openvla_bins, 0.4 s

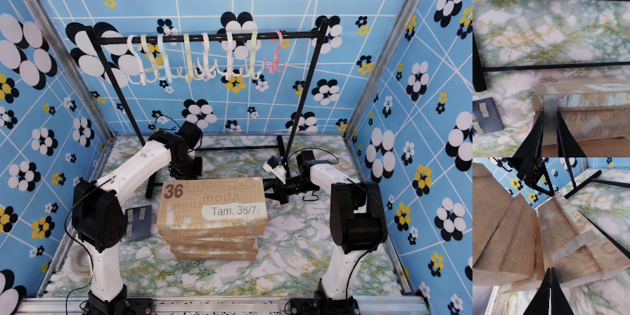R 87 124 857, -91 27 31, 21 -33 92, 0. L -154 67 885, 10 43 90, 99 -6 -8, 17. Camera 879, -1 -64 -77

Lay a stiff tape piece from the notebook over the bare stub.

128 128 128 128 128 128 0 128 128 128 128 128 128 34
